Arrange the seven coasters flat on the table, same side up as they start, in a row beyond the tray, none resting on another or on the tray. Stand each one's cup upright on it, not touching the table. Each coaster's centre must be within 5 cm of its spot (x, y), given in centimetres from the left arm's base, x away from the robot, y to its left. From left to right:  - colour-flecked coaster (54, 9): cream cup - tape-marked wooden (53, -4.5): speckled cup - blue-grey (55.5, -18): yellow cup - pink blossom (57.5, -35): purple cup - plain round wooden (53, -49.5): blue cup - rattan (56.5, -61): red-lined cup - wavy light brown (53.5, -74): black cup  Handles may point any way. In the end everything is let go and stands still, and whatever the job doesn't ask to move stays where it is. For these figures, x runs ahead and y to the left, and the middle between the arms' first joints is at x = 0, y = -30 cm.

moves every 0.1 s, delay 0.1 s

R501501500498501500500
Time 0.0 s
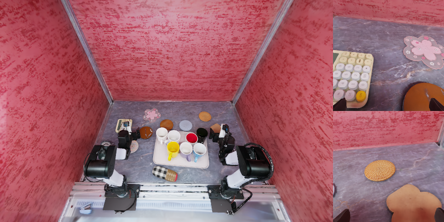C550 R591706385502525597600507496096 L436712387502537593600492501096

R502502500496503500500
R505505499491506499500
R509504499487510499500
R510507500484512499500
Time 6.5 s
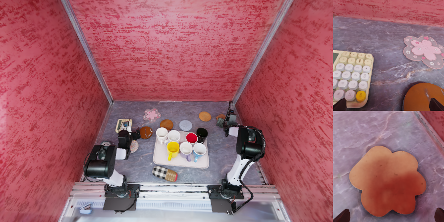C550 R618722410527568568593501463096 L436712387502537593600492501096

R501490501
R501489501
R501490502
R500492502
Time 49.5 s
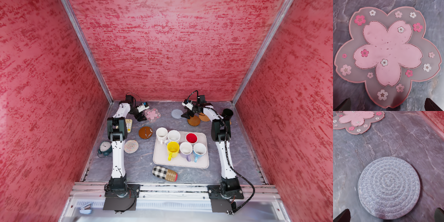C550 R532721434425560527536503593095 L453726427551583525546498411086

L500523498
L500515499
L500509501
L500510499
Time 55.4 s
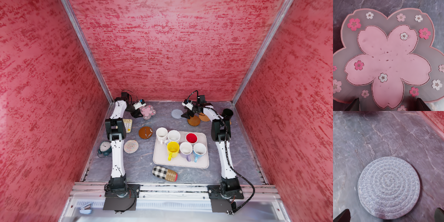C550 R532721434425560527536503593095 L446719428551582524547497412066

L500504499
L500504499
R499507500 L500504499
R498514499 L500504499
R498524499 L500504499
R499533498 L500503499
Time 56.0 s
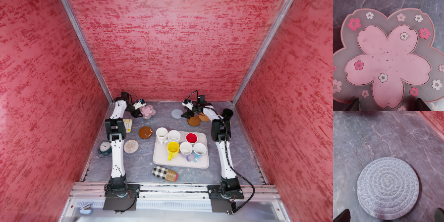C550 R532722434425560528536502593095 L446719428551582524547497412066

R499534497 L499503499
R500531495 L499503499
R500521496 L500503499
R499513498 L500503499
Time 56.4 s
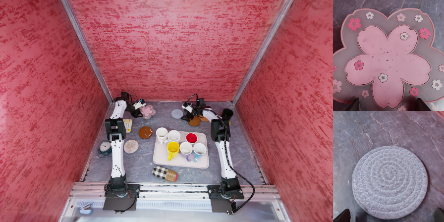C550 R532729433425560527536503593095 L446719428551582524547497412066

R499507500 L500503499
R499508498 L500503499
R494510501499502499500 L499503499
R489513504498503499500 L499503499
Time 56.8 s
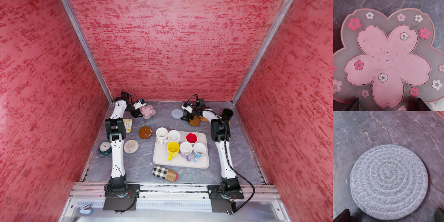C550 R532730433425559528536502593095 L446719428551582524547497412066

R477510503499502499500 L500503499
R465507502 L500503499
R456507496499500499500 L500503499
R452507493 L500502499
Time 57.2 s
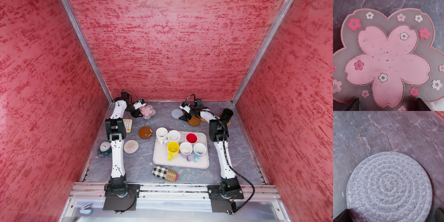C550 R526730434425559530537500593095 L446719428551583524547497412066

R453508490 L500503499
R454508491498501499500 L500502499
R471508495 L500502500
R471508496498503500500
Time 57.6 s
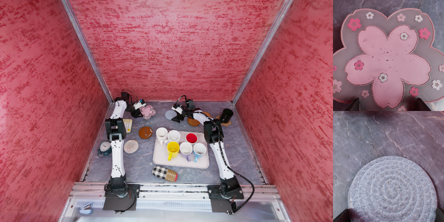C550 R511730431425560528534500594095 L446719428551583524547497412066

R469508495498504500500
R476508497498504500500
R468508493499504500500
R463508491499504500500
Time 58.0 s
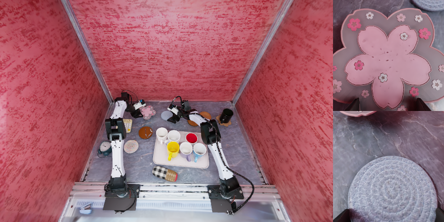C550 R502730429425560529536500593095 L446720428551583524547496412066

R470508493498504500500 L500498500
R472509491498503500500 L500497501
R475509491497503500500 L500497500
R484508494497502500500 L500497501
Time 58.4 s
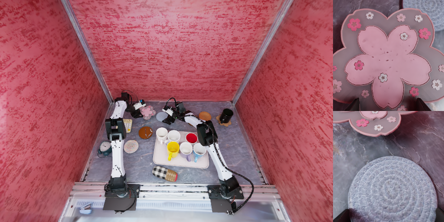C550 R492730426425560529536500593095 L446720428551583524547496412066

R491508495
R499503497
R505497498
R508483497
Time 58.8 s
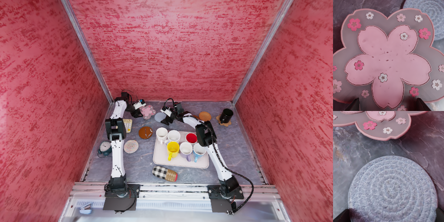C550 R490730425425560529537501593095 L446719428551583524547497412066

R511469496
R509464495
R507458497
R505462500
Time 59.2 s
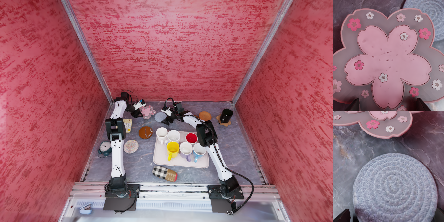C550 R491728423426562527537504593095 L446719428551583524547497412066

R503468501
R502471502503499502500
R501472502503499502500
R500471503504499503500
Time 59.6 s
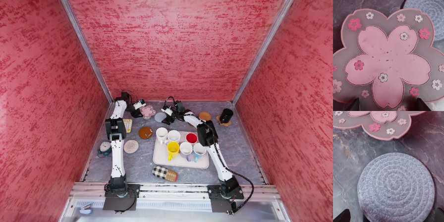C550 R492727422427563526537505593095 L446719428551583524547497412066

R499470504505499503500
R499471504505499503500
R498476503504499503500
R498485501502499502500
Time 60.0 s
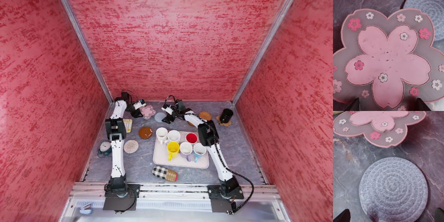C550 R492722423426562527537503593095 L446720428551583524547497412066

R499497500
R500506499
R500509498
R501509499
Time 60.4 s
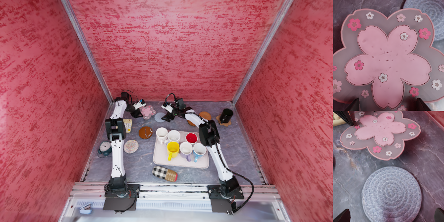C550 R492717424425560528536502593095 L446720428551583524547497412066

R501508499
R501508499
R501508499
R501508499
R500508499
R500507499
R501507499
R500507499
R500507499
R500507499
R500507499
R500507499
R500506499
R500504500
hold
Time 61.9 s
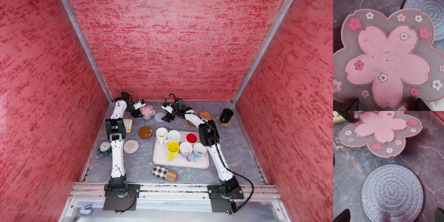C550 R492719423425560528536503593095 L446720428551583524547497412066

hold
R500498500
R500498500
R500498501
R507496497501503500500
R514494493501505500500
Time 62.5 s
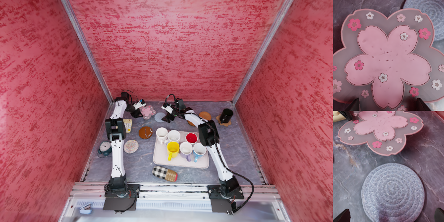C550 R492720423425561527536503593095 L446720428551583524547497412066

R526487487501509499493 L506501499
R532463490505512500493 L512501499
R535446495508515501495 L515502498500498500500
R536446497509516502493 L526500498500497500500
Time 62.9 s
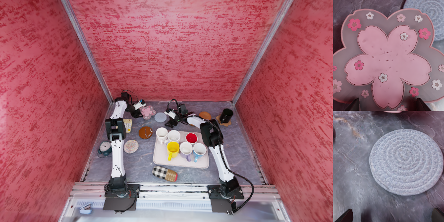C550 R500727414430567526542509590089 L447721428551583523547496412066

R536453496509516502493 L536495498502496501500
R538461493507517501500 L542482502505495501500
R527468499507513501500 L530472507508496501500
R527467499507513501493 L528469510509495501500
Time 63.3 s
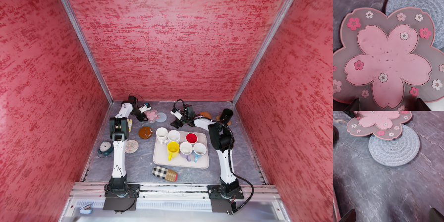C550 R512720409435567536554507584083 L458728425550584519548490413066

R530467496507514500493 L529474508508494501500
R538468489505516500500 L533479504506493501500
R529467496506513500500 L525479504505494500500
R530466498507514501493 L531477504506495500500
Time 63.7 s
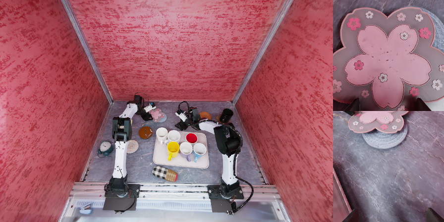C550 R522718404441568543563506578076 L468727425549585522552492415066

R532470495506514500493 L532476505506494500500
R540475486504516500500 L536476504506493500500
R531474493505513500500 L527476505507494500500
R531473494506513500493 L529476504507494500500
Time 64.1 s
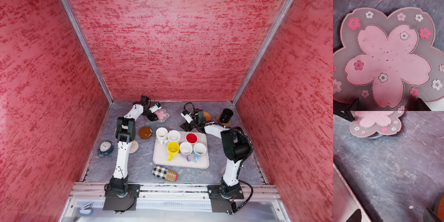C550 R532715399447569549571505570070 L479727424547585523554492416066

R533475493506514500493 L530475505507493500500
R539478485504516499500 L535475505507493500500
R532478492504513500500 L527474506507494499500
R532477493505513500493 L530474506507494499500
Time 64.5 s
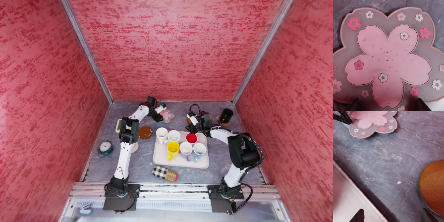C550 R542712395454570555579504561064 L489727423546586524557493418066

R534481489503514499493 L532474508507493499500
R541485482502516499500 L537474509508493499500
R532484488503513499500 L529476510508494499500
R533485488502513499493 L530488508506494499500
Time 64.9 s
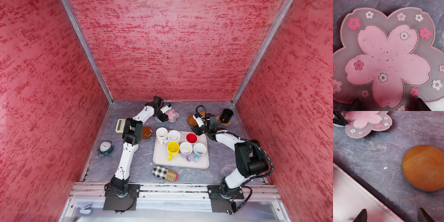C550 R552710390461570560586503552058 L499724423545585528560495420066

R535488485501514499493 L529498507504493499500
R542490479500516499500 L533503508504493500500
R533489485501513499500 L525504508504494500500
R533489485501513499493 L518508506503495500500
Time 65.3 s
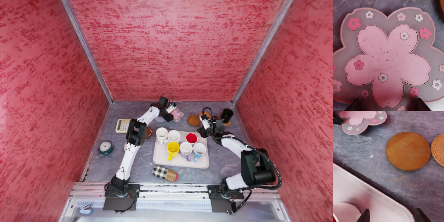C550 R562708385469570564591503541052 L509724422544585530562496422066

R535491484501514498493 L510511507504495500500
R541493477500515498500 L507514510505496499500
R533492483500512498500 L504512510505496499500
R532493484500512499493 L501514507503497500500
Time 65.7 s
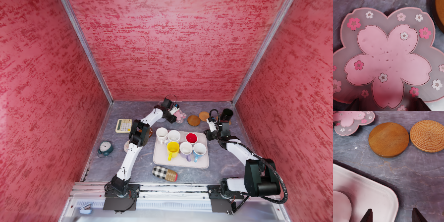C550 R572707380477571567595502530045 L514727422543584531564496423066

R534496482500513499493 L499514505503497500500
R540498476499515499500 L499514505503498500500
R531495482500512499500 L499511505503498500500
R531494483500512499493 L499506504503498500500
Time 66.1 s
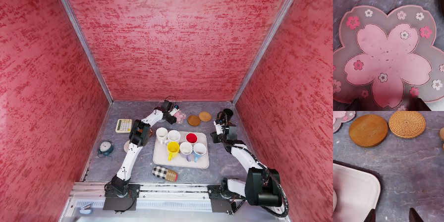C550 R583707375486572568598503518039 L514731423543584532564496424066

R533497480499512498493 L498506503
R538499476499514499500 L498506503
R534498478499512498500 L497506501
R526498482500509498500 L497505501
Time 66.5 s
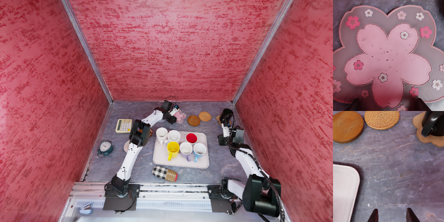C550 R595707369495573568600503504033 L514731423544583534565497424066

R514498489500504498500 L497505500500498501516
R506497493 L497505498499499502516
R502496497 L497505496498499502510
R500495498 L496505496498499502500
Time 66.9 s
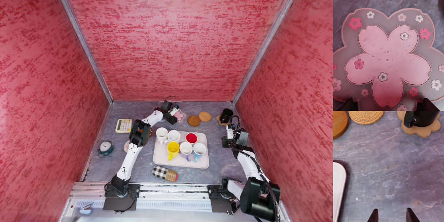C550 R600708366500574567600502498033 L514731425544582536565498424081

R501494498 L496505496497499502500
R501494498 L497504496497500502500
R501495499 L495499494497500502500
R500497499 L493494492497500502500
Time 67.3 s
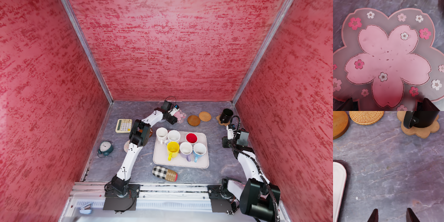C550 R600707366500574568600501498033 L514731425544582537565499424081

L492486492
L493480491
L495476492
L497473494
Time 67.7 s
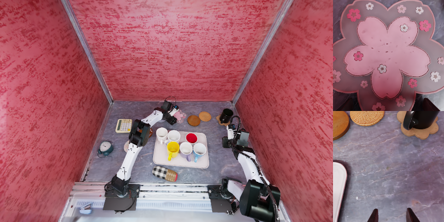C550 R600707366500573568600501499033 L513731422542584534566498425081

L499470497
L500469500503501497500
L501466503505501497500
L502463505506501496500
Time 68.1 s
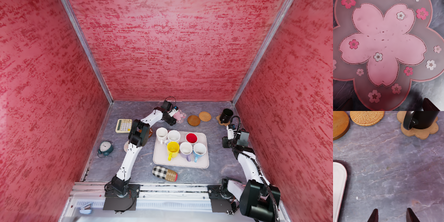C550 R600707366500573568600501499033 L511731419539587530566496425081

L503460506506501496500
L503459508507501495500
L504459510508501495500
L505459512509501495500
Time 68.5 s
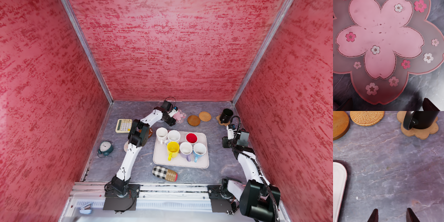C550 R600707366500573568600501499033 L510731418538588528566495425081

L506460512509501494500
L506461513509501494500
L506460513509501494500
L506460513509501494500
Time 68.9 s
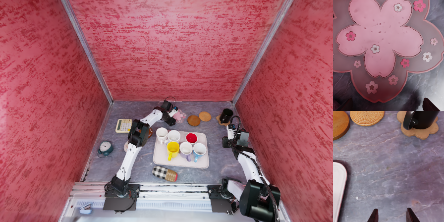C550 R600707366500573568600501499033 L510730418538588528566495425081

L506463512509501495500
L505472511507501495500
L504484508505501497500
L502497505
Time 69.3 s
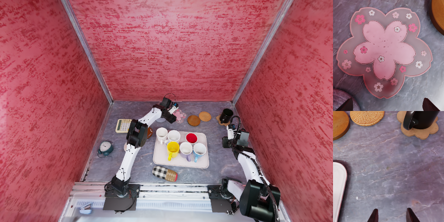C550 R600707366500573568600501499033 L511721420542584534566498425081

L501505501
L501506500
L501506499
L500506499
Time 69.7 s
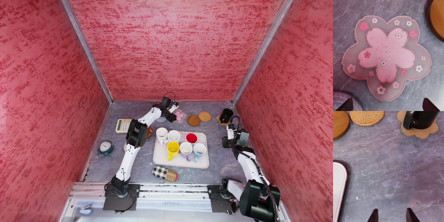C550 R600707366500573568600501499033 L511719421543583535566498425081

L500506499
L500507498
L500506499
L500506499
L500506498
L500506499
L500506499
L500506499
L500506499
L500506499
L500505499
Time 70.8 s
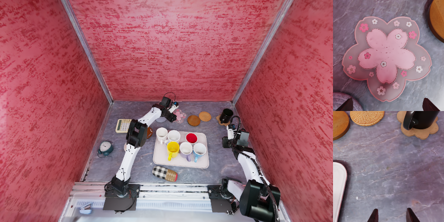C550 R600707366500573568600501499033 L512719421543583535565499424081

L500504499
hold
hold
hold
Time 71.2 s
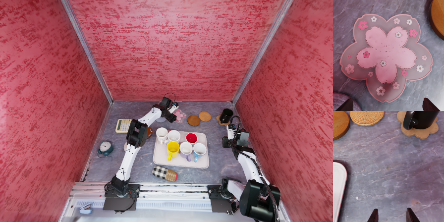C550 R600707366500573568600501499033 L512720421543583535565498424081

L493497501500499500500
L486493503500498499500
L473488503501496499500
L461483503502494498500
L457474503503493497500
L459459502508492495505
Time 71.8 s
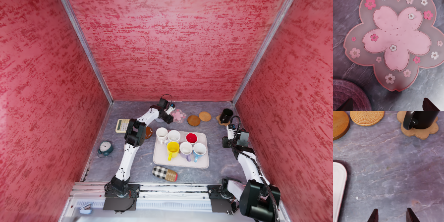C550 R600707366500573568600501499033 L503726420539586532569496427081

L463451501511492494505
L463453495512492494500
L477461500510494494500
L476468496509493494500
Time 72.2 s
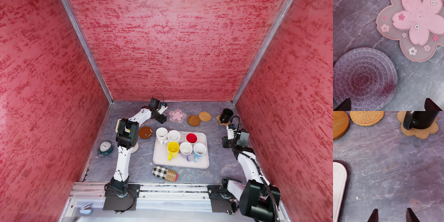C550 R600707366500573568600501499033 L489719418538584538574497433085

L474473492509492494500
L466475483508490494500
L474471492509492495500
L476468494511491494506
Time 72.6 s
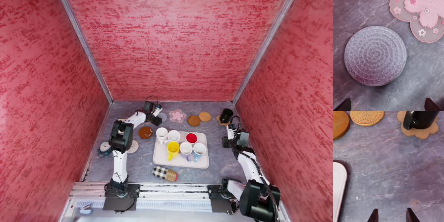C550 R600707366500573568600501499033 L480719412537583542579497438085

L475471490512490494506
L469477480510489495500
L476477489509491496500
L477477491510490496500
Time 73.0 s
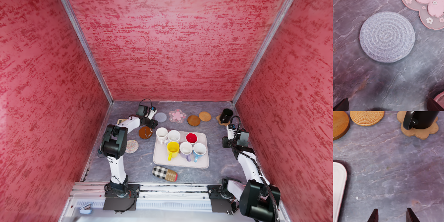C550 R600707366500573568600501499033 L471717405535580548583497444091

L476480486511490496500
L470485475510488496500
L476483486509490497500
L479483488511490498500
